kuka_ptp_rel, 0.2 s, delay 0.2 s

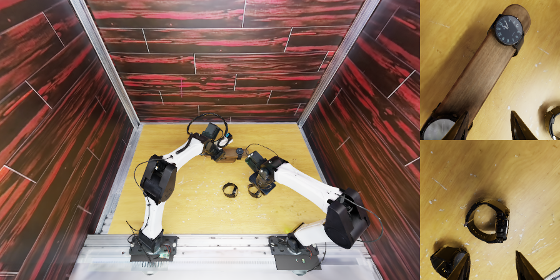R joints 33 84 60 -61 8 84, 231 -177 101, 14 -7 -99, -77 -63 -6, 45. L joints -32 118 96 -39 16 21, 409 0 116, 26 -47 -84, -84 -54 4, 47. Camera -107 56 889, 62 0 -78, 0 -100 0

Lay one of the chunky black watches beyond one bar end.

R: PTP_REL {A1 -0.36, A2 0.05, A3 0.07, A4 -0.10, A5 -0.36, A6 -0.31}
R: GRIP(46.0)
L: PTP_REL {A1 -0.03, A2 0.16, A3 -0.04, A4 -0.18, A5 0.01, A6 0.00}
L: GRIP(45.8)
